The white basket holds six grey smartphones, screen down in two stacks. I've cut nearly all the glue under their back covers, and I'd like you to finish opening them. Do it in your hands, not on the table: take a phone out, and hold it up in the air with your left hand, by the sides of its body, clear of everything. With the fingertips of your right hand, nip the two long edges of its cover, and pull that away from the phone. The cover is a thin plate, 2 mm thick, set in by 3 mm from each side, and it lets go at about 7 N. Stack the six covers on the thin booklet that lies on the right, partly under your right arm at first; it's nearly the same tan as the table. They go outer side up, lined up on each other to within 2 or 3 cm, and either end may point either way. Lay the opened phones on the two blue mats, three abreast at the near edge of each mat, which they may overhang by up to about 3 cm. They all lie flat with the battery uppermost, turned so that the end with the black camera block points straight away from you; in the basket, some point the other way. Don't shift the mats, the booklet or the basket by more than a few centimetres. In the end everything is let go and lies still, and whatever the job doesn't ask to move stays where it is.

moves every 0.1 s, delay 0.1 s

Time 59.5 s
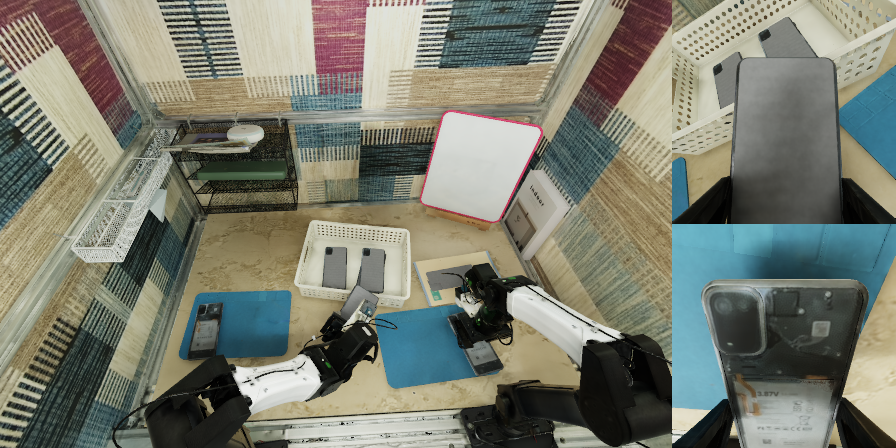C549 R588710323501600496598500521076 L506698334518559579583534456076

R499515508505508500490 L507465505514497493490
R499509511505505500490 L505467508511496492490
R499503511505503500490 L504468508510496492490
R499500510505502500490 L504469507509497492490
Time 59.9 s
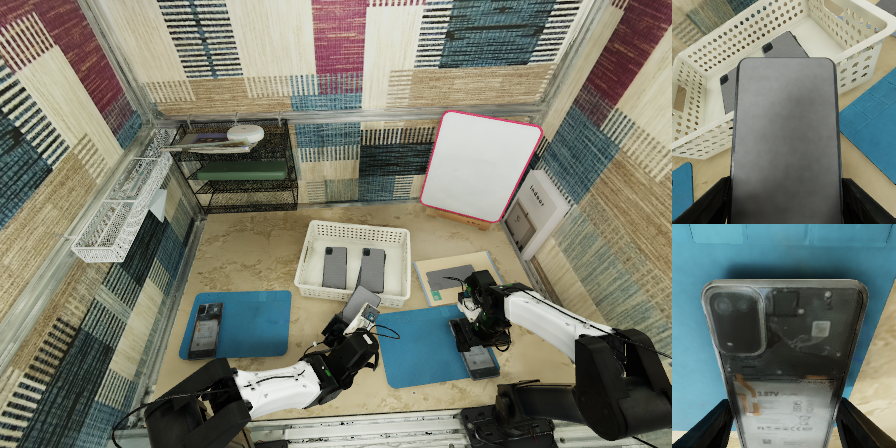C549 R588714322500600496599500514076 L507697334518554582583537457076

R499499508504502500490 L504470507509497493490
R500499507503502500490 L504474506508497493490
R500498506503502499490 L504482504505498495490
R500498505 L503491503502499498490
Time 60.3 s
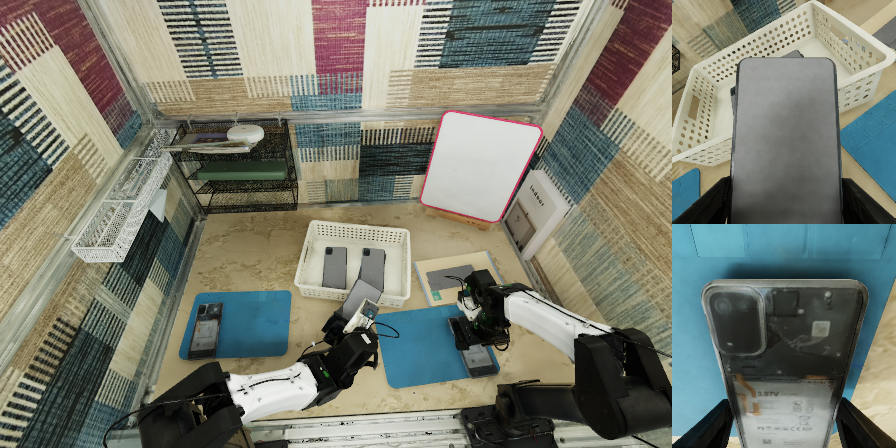C549 R588715323500600497599501513076 L507691335519548586585535462076

R500498504 L502496502
R501498503 L503497501
R501498503 L502498501
R501498502
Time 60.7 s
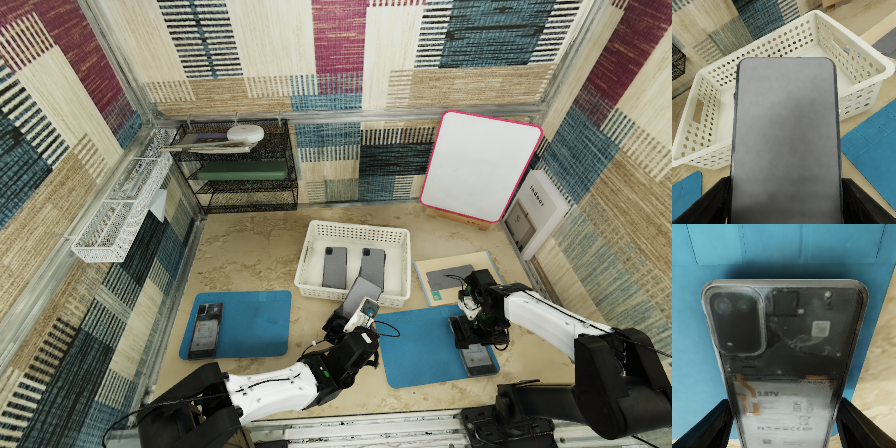C549 R588715324500600498599501511076 L508689336519546587586535463076

R501498502
R501498502 L500502499
R500498502 L500502499
R500498502
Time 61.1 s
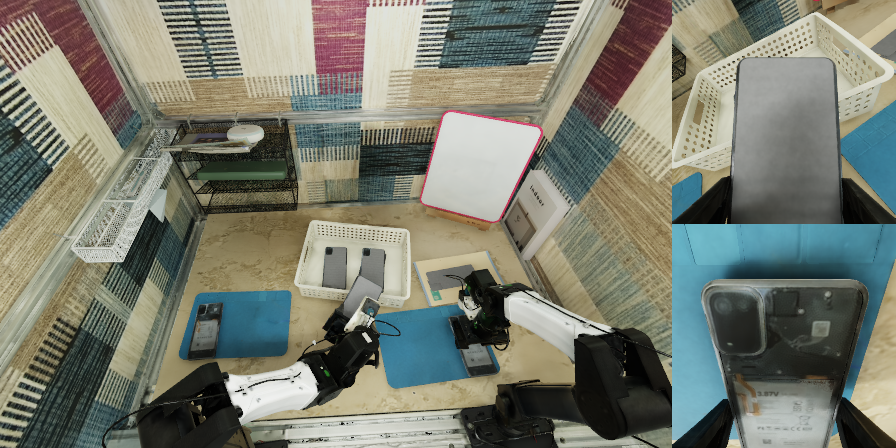C549 R588715324500600498599500511076 L508689336519546587586535463076

R500499502
hold
hold
hold
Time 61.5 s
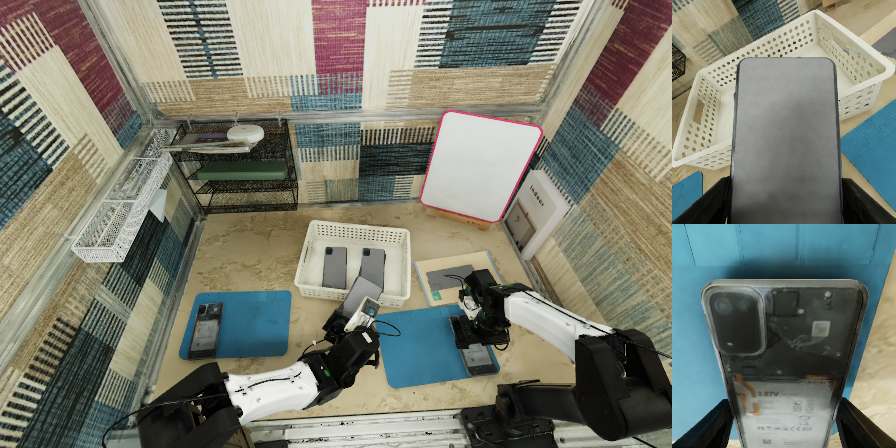C549 R588714324500600499599500511076 L508689336518546587586535463076

hold
R500504501
R500509501
R500510500
R500511497
R501511493497500500514
R501510492496500500510
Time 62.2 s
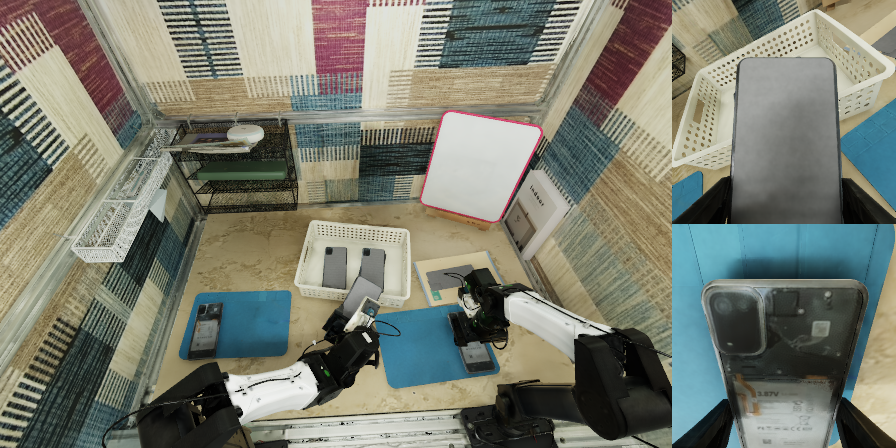C549 R588715326500600502599500511077 L508689336518546587586535463076

R501509492496500500508
R501509491496500500500
R501509491496500500500
R501507491496499500500
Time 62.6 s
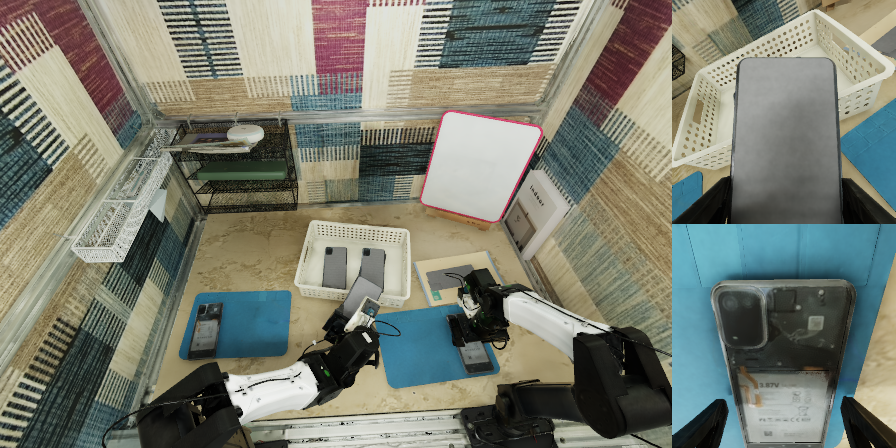C549 R588716326500600502599500511086 L508689336519546587586535463076

R500488494497500500500
R500469497
R490453505499502502500
R481443511500505504500
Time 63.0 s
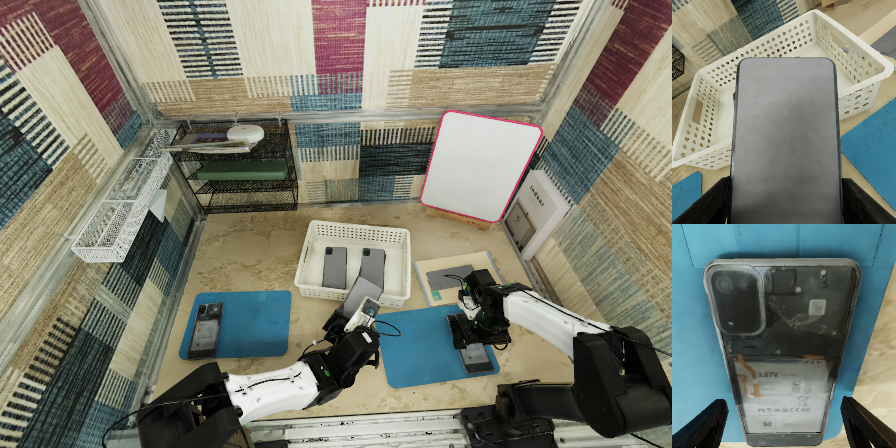C549 R588713325500600499599500511086 L508689336519546587586535463076

R468446513498509507500
R460450510495513509500
R456454510493516511500
R454455512492517511500
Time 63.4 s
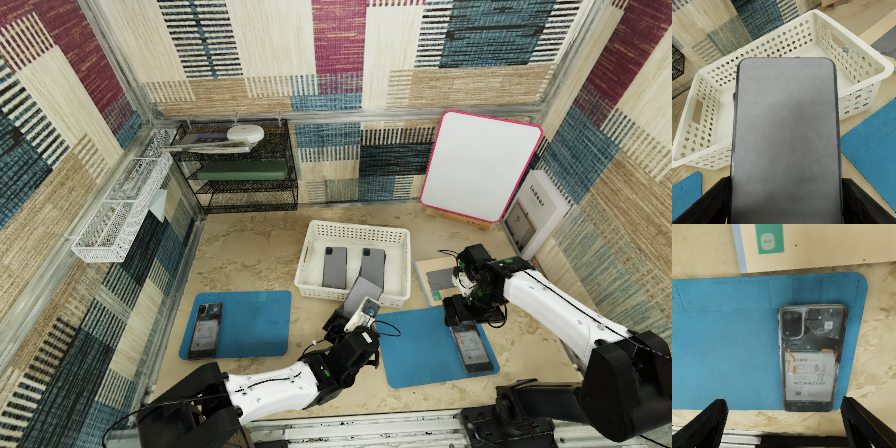C549 R578696333494600503600506507086 L508689336519546587586535463076

R453455512493518512505
R452454512493518512505
R450457510493519512500
R448459509493519511500
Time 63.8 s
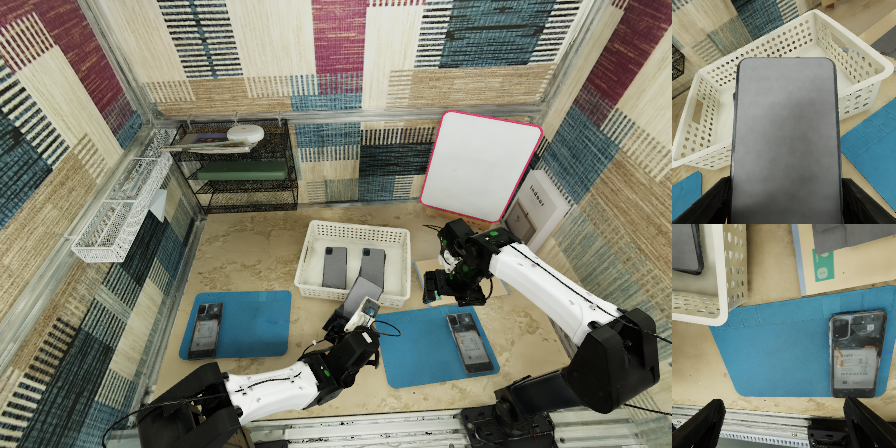C549 R562682340483598502598517493090 L508689336519546587586535463076

R444463506493518511500
R442465505493518511500
R440468504494518511500
R439471504494518510500
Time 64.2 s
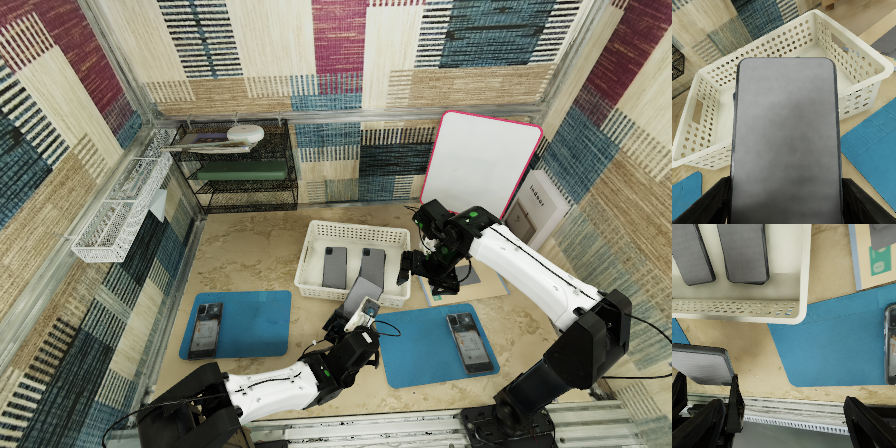C549 R544671344473596502594527480091 L508689336519546587586535463076

R443487500495516508500
R448501498495513506500
R457518496497510504500
R460525499499508504500
